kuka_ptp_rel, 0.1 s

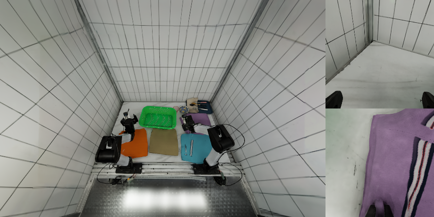R joints 19 101 48 -5 9 -4, 383 -192 33, 56 4 -83, 32 -93 17, 10. L joints -1 85 25 46 -23 -9, 396 366 159, 90 38 -23, 40 -91 6, 92. Camera -130 38 901, 65 1 -76, 1 -100 0

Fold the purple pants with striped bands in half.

R: PTP_REL {A1 -0.34, A2 -2.66, A3 -0.31, A4 -1.05, A5 0.05, A6 -0.15}
R: GRIP(7.0)
